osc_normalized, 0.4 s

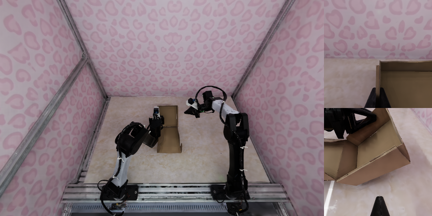R 483 -106 114, 7 86 -50, 100 -9 -2, 0. L 482 105 120, 100 0 -7, 0 -100 2, 5. Camera -113 73 892, 63 0 -77, 0 -100 0

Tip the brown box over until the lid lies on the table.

[0.000, 0.000, 0.000, 0.000, 0.000, 0.000, 1.00, 0.025, 0.002, -0.035, -0.006, -0.005, 0.001, 0.92]
